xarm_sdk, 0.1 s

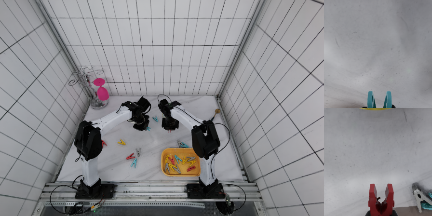R 343 -117 100, 9 -1 -100, -9 -100 0, 16. L 346 42 116, 12 -23 -97, 89 -40 21, 16. Camera -134 -63 887, 64 0 -77, 0 -100 0
right.set_servo_cartesian([342.9, -117.0, 100.1, 179.9, -4.9, -5.1])
right.set_gripper_position(148)
left.set_servo_cartesian([346.4, 42.1, 116.2, 168.0, 8.8, 63.8])
left.set_gripper_position(148)

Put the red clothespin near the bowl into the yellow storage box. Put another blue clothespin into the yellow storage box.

right.set_servo_cartesian([329.1, -128.7, 107.5, 180.3, -5.4, -8.8])
right.set_gripper_position(0)
left.set_servo_cartesian([326.2, 17.9, 118.0, 163.6, 8.4, 57.0])
left.set_gripper_position(0)
